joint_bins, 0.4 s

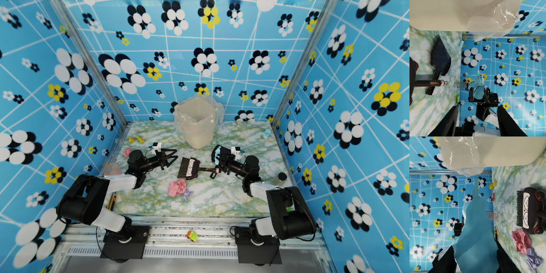R joints 10 81 22 54 -51 86, 312 -118 195, 49 87 -5, -3 -5 -100, 44. L joints -13 88 29 56 49 -88, 333 96 199, 47 -88 -5, 4 -3 100, 52. Camera -116 -71 874, 65 2 -76, 2 -100 -1

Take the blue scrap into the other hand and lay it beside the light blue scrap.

92 119 158 30 174 61 110 152 97 138 38 96 180 155
